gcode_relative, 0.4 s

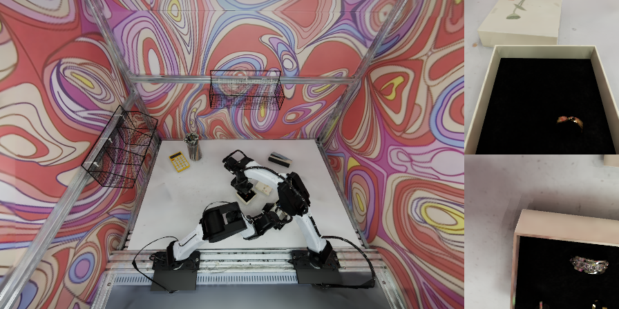R 320 10 41, -1 -1 -100, -64 -76 1, 1. L 223 -188 12, 60 -68 -42, -75 -66 0, 82. Camera -112 67 907, 63 -1 -78, -1 -100 0

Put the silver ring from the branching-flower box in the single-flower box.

T1 G91 G1 X-1.2 Y1.6 Z-4.9 A0.0 B0.0 C0.0 S0.0
T2 G91 G1 X0.0 Y0.0 Z0.0 A0.0 B0.0 C0.0 S78.6
